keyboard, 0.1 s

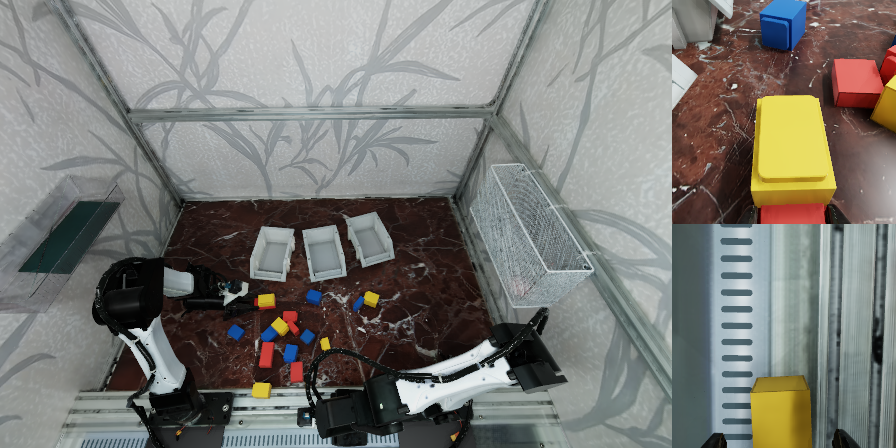R -6 820 72, -38 92 -3, -4 1 100, 50. L -262 867 386, 91 40 11, 12 0 -99, 31. Camera 886, -1 78 63, 100 1 0

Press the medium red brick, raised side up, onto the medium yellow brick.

R> a1 f2 w1 L> x31
